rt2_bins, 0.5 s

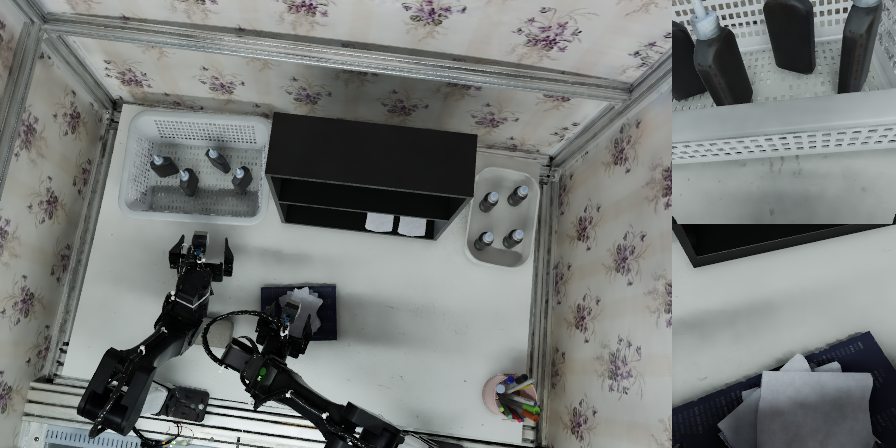R 251 49 75, 81 -11 -57, -16 -99 -5, 80. L 375 285 78, 89 18 -41, 14 -98 -13, 95. Camera 157 -62 1481, 22 4 -97, 20 -98 1

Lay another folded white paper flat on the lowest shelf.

0 118 138 125 130 126 123 39 128 128 128 128 128 128 1
